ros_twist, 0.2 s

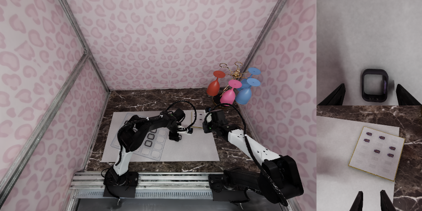R 315 -221 108, 57 12 -81, 21 -98 0, 27. L 278 -41 24, -2 -31 -95, -99 16 -3, 75. Camera -117 36 887, 60 6 -79, 4 -100 -5

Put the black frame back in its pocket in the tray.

right_twist: {linear: {x: 0.000, y: 0.000, z: 0.000}, angular: {x: 0.00, y: 0.00, z: 0.00}}
right_gripper: {position: 0.030}
left_twist: {linear: {x: -0.001, y: 0.000, z: -0.005}, angular: {x: 0.00, y: 0.00, z: 0.00}}
left_gripper: {position: 0.076}
